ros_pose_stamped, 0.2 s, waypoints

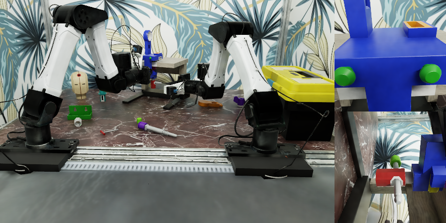R 476 -33 88, 50 86 -4, 4 2 100, 7. L 458 54 148, 92 -40 2, -40 -92 0, 26. Camera -658 -73 354, 95 4 -32, 4 -100 0
right_pose: {position: {x: 0.4757, y: -0.0331, z: 0.0878}, orientation: {x: 0.196, y: 0.694, z: 0.672, w: 0.170}}
right_gripper: {position: 0.0068}
left_pose: {position: {x: 0.4582, y: 0.0539, z: 0.1479}, orientation: {x: 0.685, y: -0.145, z: 0.699, w: 0.146}}
left_gripper: {position: 0.0260}

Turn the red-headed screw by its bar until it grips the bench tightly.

right_pose: {position: {x: 0.4765, y: -0.0327, z: 0.0859}, orientation: {x: 0.196, y: 0.695, z: 0.671, w: 0.168}}
right_gripper: {position: 0.0072}
left_pose: {position: {x: 0.4583, y: 0.0539, z: 0.1479}, orientation: {x: 0.685, y: -0.145, z: 0.699, w: 0.145}}
left_gripper: {position: 0.0000}
